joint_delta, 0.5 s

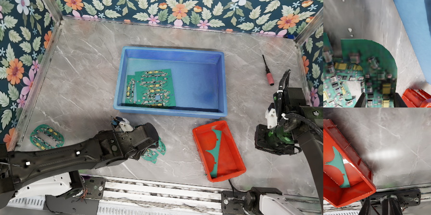R joints 3 68 62 -83 -1 13, 170 -293 154, -1 1 -100, -17 -99 0, 18. L joints -59 74 35 -21 -13 -111, 183 70 61, 44 -30 -85, 68 -50 53, 32. Camera -10 16 824, 38 2 -92, 10 -99 2

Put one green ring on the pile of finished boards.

R500500500500500500501 L531608602265607569490
